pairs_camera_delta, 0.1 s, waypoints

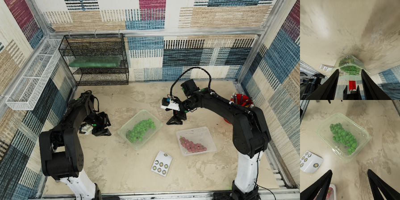R 96 83 892, -67 46 58, 1 -78 62, 81. L -210 149 871, 39 50 77, -16 -79 59, 52. Camera 878, -2 -63 -78

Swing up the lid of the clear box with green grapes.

R: position x=-4 y=+3 z=-4 rotation rx=-1.6 ry=-1.2 rz=-0.7 grip=-1 | L: position x=+2 y=+3 z=-7 rotation rx=-2.7 ry=+0.7 rz=-2.0 grip=+1
